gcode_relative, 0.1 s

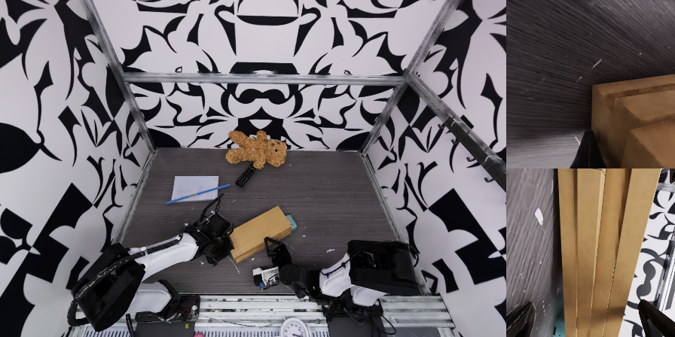R 179 -42 55, 82 45 -35, 23 30 92, 95. L 180 118 21, 16 -35 -92, 39 -84 38, 0. Camera -123 53 885, 64 -4 -77, -2 -100 3

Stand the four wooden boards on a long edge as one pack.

G4 P0
